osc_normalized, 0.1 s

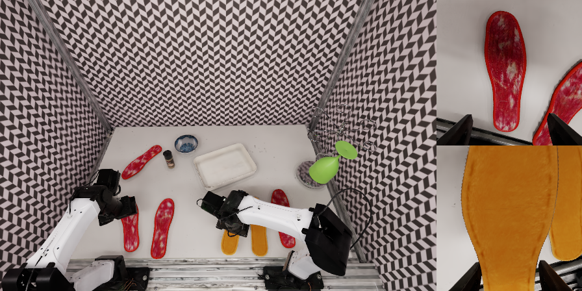R 156 -103 80, 15 -7 -99, -32 -95 2, 62. L 199 315 103, 17 5 -98, 35 -94 1, 83. Camera -117 -56 896, 63 1 -78, -1 -100 -2

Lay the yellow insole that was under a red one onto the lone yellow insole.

[0.000, 0.000, 0.000, 0.000, 0.000, 0.000, 0.10, 0.000, 0.000, 0.000, 0.000, 0.000, 0.000, -0.80]
